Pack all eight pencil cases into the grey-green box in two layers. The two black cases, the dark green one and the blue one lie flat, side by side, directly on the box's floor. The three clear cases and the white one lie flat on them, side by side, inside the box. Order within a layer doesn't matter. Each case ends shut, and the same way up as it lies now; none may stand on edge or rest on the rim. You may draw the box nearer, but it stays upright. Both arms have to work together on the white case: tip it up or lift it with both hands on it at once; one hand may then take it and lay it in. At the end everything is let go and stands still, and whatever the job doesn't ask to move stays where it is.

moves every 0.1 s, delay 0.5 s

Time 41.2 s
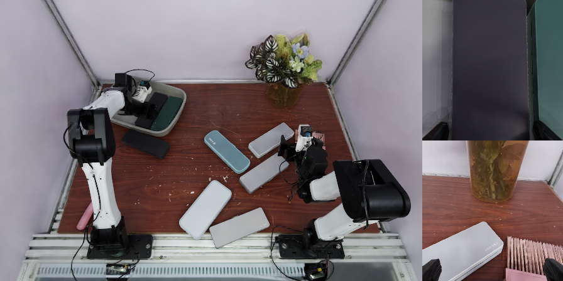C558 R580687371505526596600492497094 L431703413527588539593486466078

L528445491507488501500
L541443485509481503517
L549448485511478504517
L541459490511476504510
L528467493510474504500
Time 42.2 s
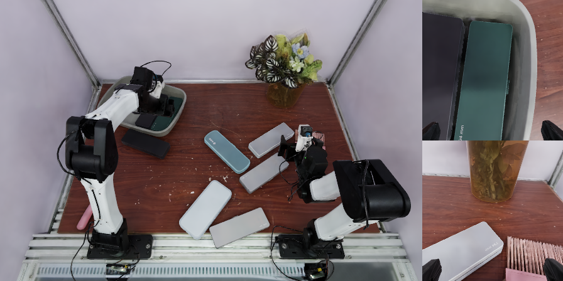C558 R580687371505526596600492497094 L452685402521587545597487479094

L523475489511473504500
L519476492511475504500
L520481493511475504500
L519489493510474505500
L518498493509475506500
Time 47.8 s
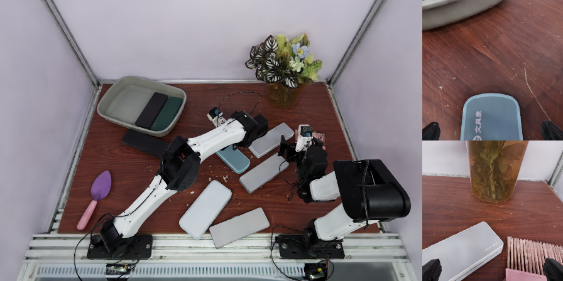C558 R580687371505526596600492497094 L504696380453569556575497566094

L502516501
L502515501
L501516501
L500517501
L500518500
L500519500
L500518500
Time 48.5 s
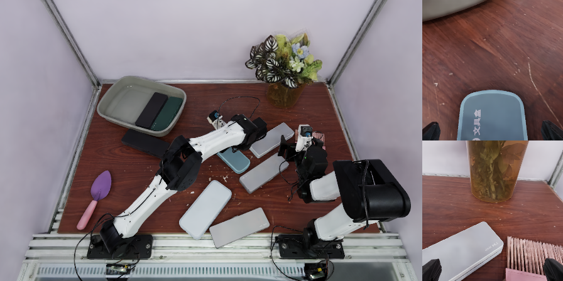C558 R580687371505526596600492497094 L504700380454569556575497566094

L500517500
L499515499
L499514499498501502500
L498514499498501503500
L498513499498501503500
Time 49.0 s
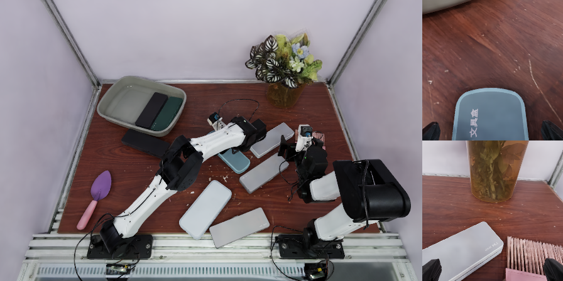C558 R580687371505526596600492497094 L504703380454569556575496566094

L499511499
L499511499
L499511499498501502500
L498510499
L498508499
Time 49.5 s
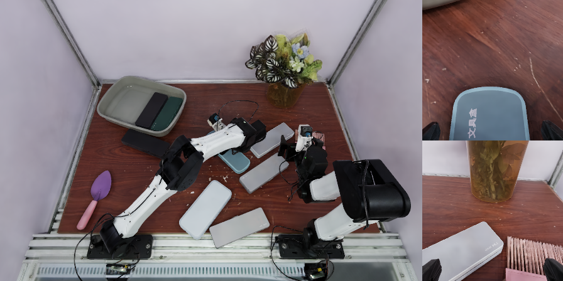C558 R580687371505526596600492497094 L504704380455569556575495566094

L499505499
L500503500
hold
hold
L501498500
L501498500
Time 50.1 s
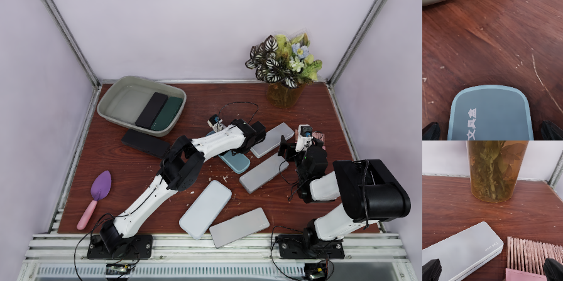C558 R580687371505526596600492497094 L504706380454569556576497565094

L501498500
L500498501
L500498501
L500498500
L501498500
L501498500
L500498500
L500498501
L500498501
L500498500501500500462
L501498500501500500462
L500498500501500500479
L499498501501499500483
L499498501500499500483
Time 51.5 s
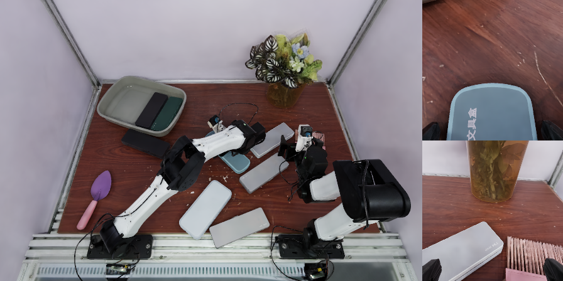C558 R580687371505526596600492497094 L504707380454569556576498565094

L500498500500500500483
L497486498
L494473495
L488454491
L484435488
L477427494
L471430499501502499490
L464450508500507501490
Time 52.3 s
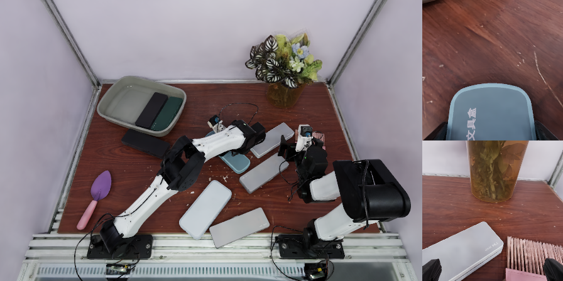C558 R580687371505526596600492497094 L504707380454569555576498565074

L460468517499512503490
L463482527500516502490
L470487535501518499490
L484489532503516497490
L488487534504517496490
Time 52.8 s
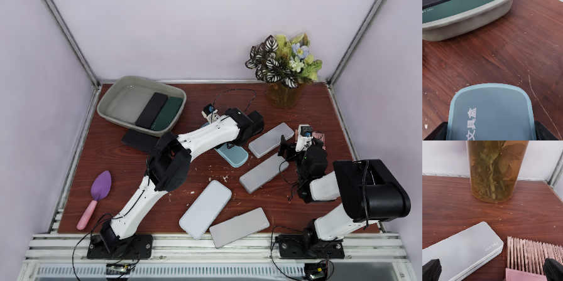C558 R580687371505526596600492497094 L498686378456569557576496565074

L488487535504518496490
L487487532504517496490
L483484536505517496490
L481483538506518496490
L482483537506518496490
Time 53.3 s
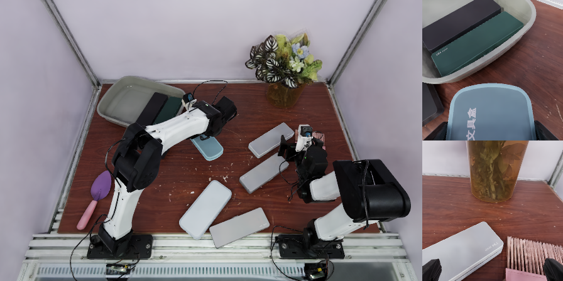C558 R580687371505526596600492497094 L480683385459570559584503554074

L481482538506519496490
L482481539506520496490
L483480538507520496490
L482480538507521496490
L482480538507521496490
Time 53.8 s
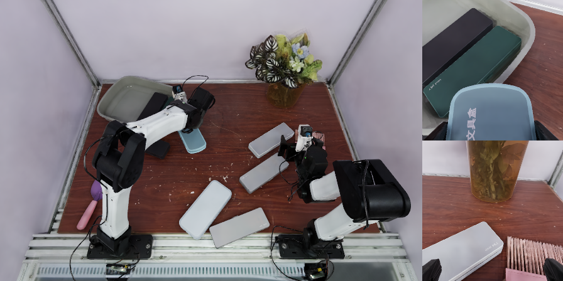C558 R580687371505526596600492497094 L469684395470572563592503540074

L483480537508521497490
L482481538508521497490
L483482540508522497490
L484483542508521497490
L483488544508521497490
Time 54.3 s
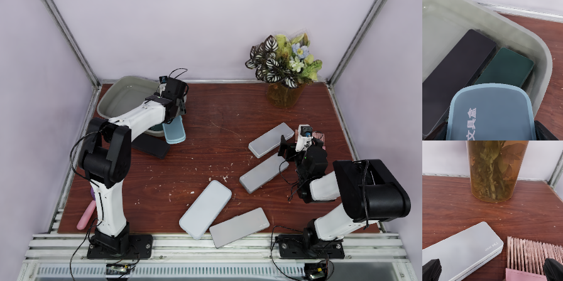C558 R580687371505526596600492497094 L455684406482573566597502524074

L482492542507521498490
L483494540507521498490
L482493539507521499490
L481494538506522499490
L482495535505521499490
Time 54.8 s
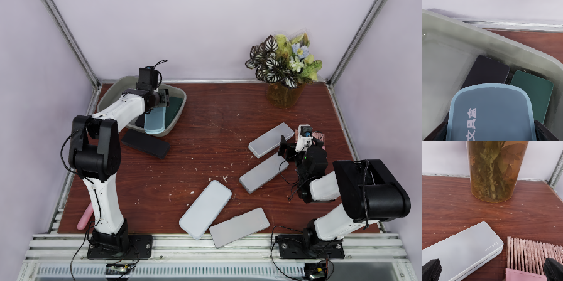C558 R580687371505526596600492497094 L442682417496573568600500506074

L483496531504520499490
L487498525504518499490
L492499521503517498490
L496499517503515498490
L499502514503512498490
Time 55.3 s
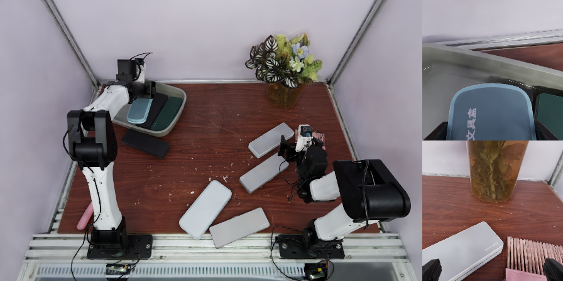C558 R580687371505526596600492497094 L429683430509572569599499488074

L501504510503510498490
L502505509503508498490
L502504510504507498490
L501502511505506498490
L499501511506506498490
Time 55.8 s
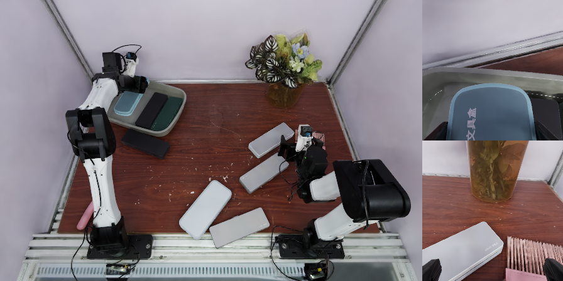C558 R580687371505526596600492497094 L421683438519571568597499475074

L499500512506506499490
L500497512506505499490
L501495512506504499490
L503493510506504498490
L503493509506504498490
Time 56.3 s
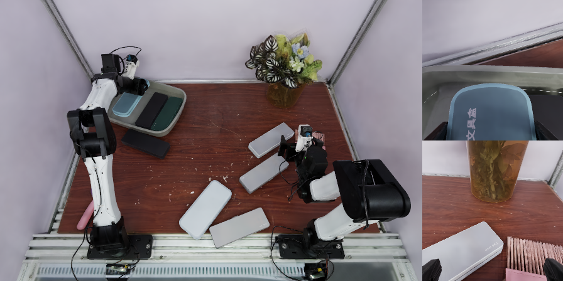C558 R580687371505526596600492497094 L420688439523573565595497469074

L503493509506504498490
L502493509506504498490
L501494509506503499490
L500494508505502499490
L500495506504501500490
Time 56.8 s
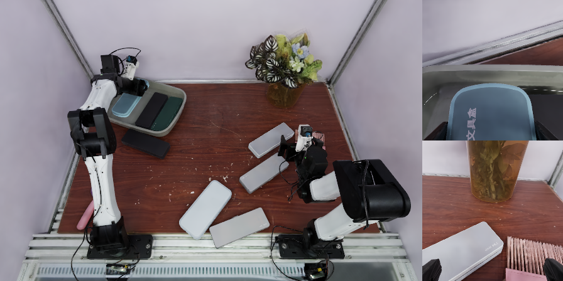C558 R580687371505526596600492497094 L420689440524573564595497468074

L501496504
L500498502
hold
hold
hold
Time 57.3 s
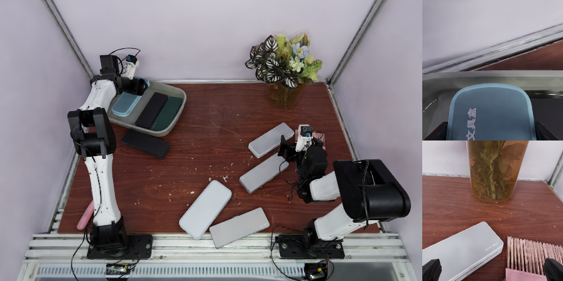C558 R580687371505526596600492497094 L420688441527570566594497465074

hold
L500510499
L500519499498500500490
L500530498
L500539496496500500490
L500541495496500500490
L500531496497500500490
L500522498
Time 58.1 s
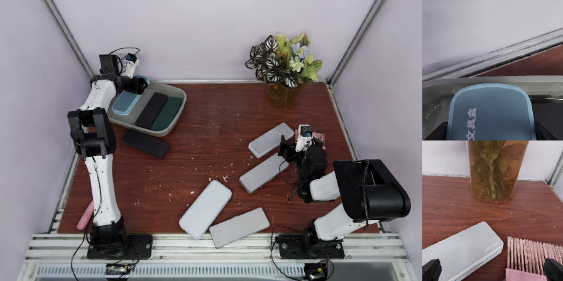C558 R580687371505526596600492497094 L420687443527568568593498465074

L500517499
L500517498
L500520497
L501521496
L501520496
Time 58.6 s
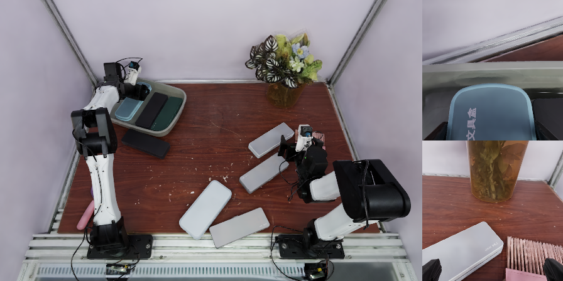C558 R580687371505526596600492497094 L420697442527570566593497464074

L500520495
L501519496
L501517496
L500515495
L501512495
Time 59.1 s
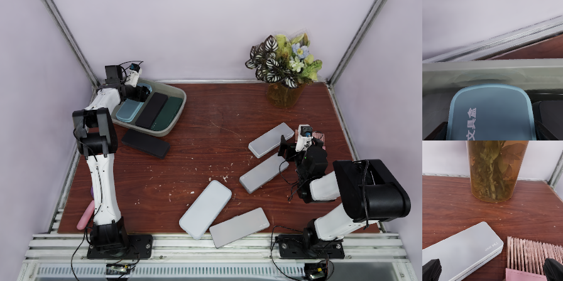C558 R580687371505526596600492497094 L420700443527568568593498464074

L501511495
L501510495
L501511495
L501510495
L500507497
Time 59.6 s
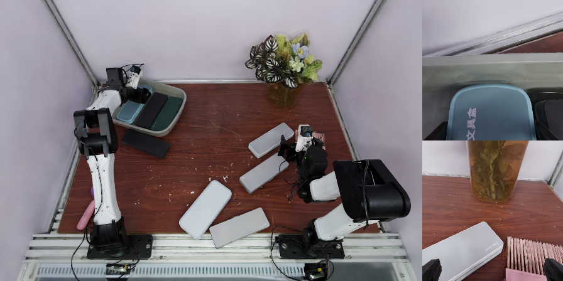C558 R580687371505526596600492497094 L420703443527568568593498464074

L500503499
hold
hold
hold
L504500498
L508500497
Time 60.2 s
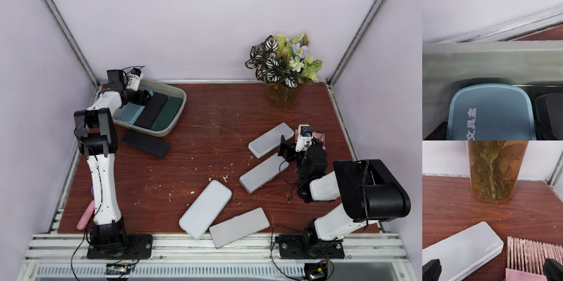C558 R580687371505526596600492497094 L420705442527570566593497464074

L507500497
L505497497
L504498496498499500514
L504498496498499500511
L504498495498499500509
L504497496
L504496497
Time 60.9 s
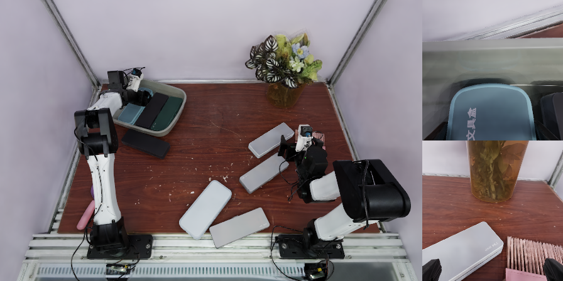C558 R580687371505526596600492497094 L420706442527569567593498464074

L504494497
L505481497
L505469498
L505453492500497500500
L504439488501494500500
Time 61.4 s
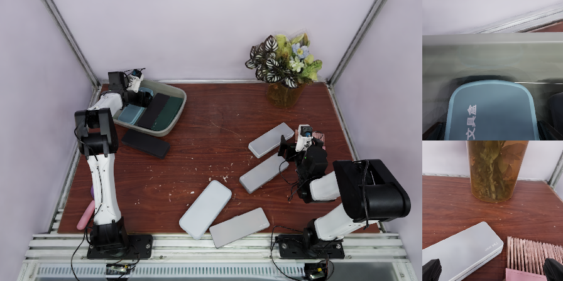C558 R580687371505526596600492497094 L420707441527569567594498465084

L503439478502489500500
L502448471503484500500
L498468474502484500500
L496477477503482500500
L495477479504481500500
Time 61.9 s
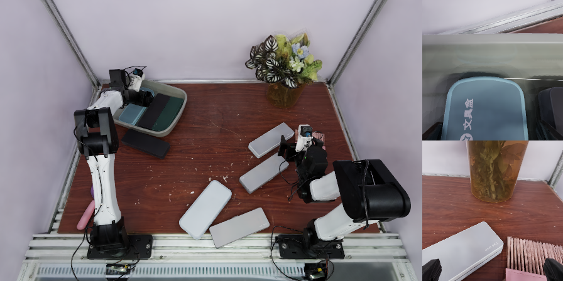C558 R580687371505526596600492497094 L422705439526572564594497465084

L494474477504480500500
L496465478506480501500
L497461478507479501500
L496465478506479501500
L496469475505478500500
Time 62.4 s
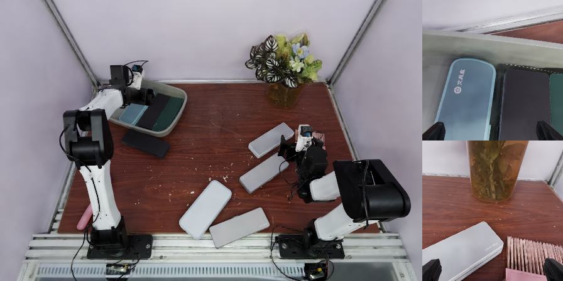C558 R580687371505526596600492497094 L428689426518574564597496477084

L495472472504477500500
L494478470502478500500
L495477469501476500500
L495477467500474501500
L493482473500477501500
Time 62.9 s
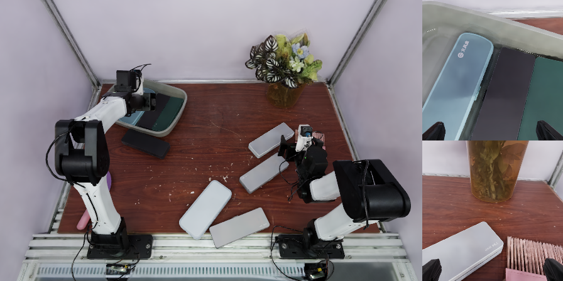C558 R580687371505526596600492497094 L431683412505576565600497496084

L493482469500478501500
L492483466499478501500
L491485470499481501500
L497488468500479501500
L501494465500476501500
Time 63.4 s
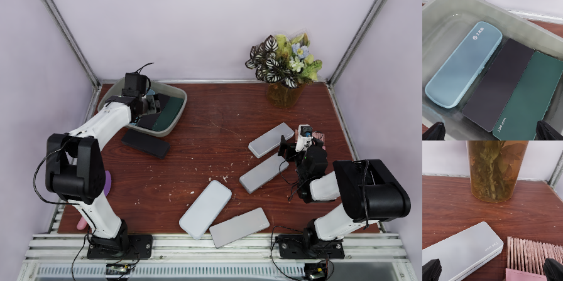C558 R580687371505526596600492497094 L436674398489575565598497521084

L499497473499479501500
L497504478499477501500
L493509484500473501500
L497516486500469501500
L504523487500468501500
